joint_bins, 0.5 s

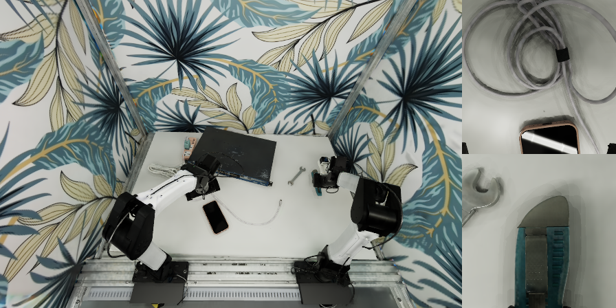R joints -16 103 56 -14 -7 -10, 394 -396 33, 47 -2 -88, -7 -100 -2, 31. L joints -30 90 64 -49 -13 -51, 298 169 104, 29 5 -95, 35 -94 5, 92. Camera -110 59 875, 63 -2 -78, 0 -100 2

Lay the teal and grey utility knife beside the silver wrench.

127 135 125 137 128 129 67 125 144 142 111 147 111 255
